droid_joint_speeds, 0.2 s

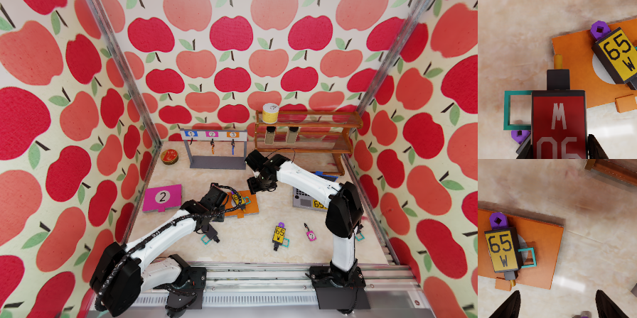R joints 43 113 99 -62 6 24, 330 -17 133, 25 9 -96, 32 -95 -1, 70. L joints -36 66 41 -39 -12 -27, 234 175 102, 47 -8 -88, -11 -99 3, 44. Camera -131 77 889, 64 0 -77, -1 -100 0

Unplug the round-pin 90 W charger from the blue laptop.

[0.19, 0.21, 0.09, 0.10, 0.03, 0.02, 0.27, 0.04, -0.17, -0.07, -0.14, -0.12, -0.24, 1.00]
